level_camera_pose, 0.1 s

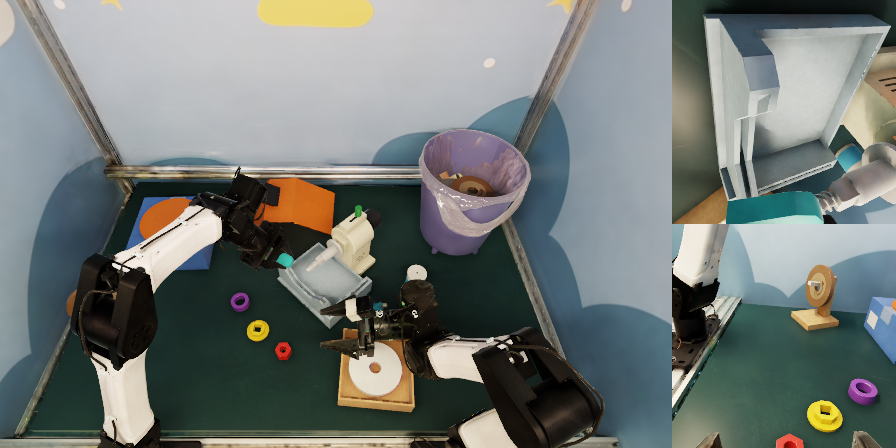R -5 716 336, -100 7 -2, -3 -9 100, 60. L -107 748 520, 54 84 11, 51 -42 75, 29. Camera 882, 1 76 64, 100 -2 0
R499679334400507498497491600060 L473687380554584511551458575029

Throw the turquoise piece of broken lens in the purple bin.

L474680372565576509561441553000
